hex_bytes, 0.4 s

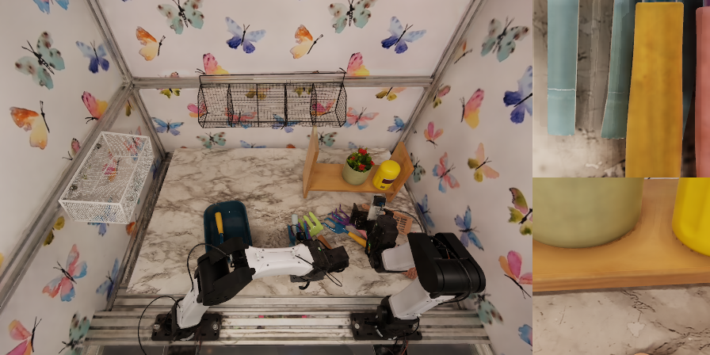R 376 797 481, 13 28 95, 99 -3 -12, 93. L 116 846 262, -3 97 24, 100 1 8, 41. Camera 894, 0 79 62, 100 1 0

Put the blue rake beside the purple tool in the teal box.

8008008008008008000008028037FC7F8804802908
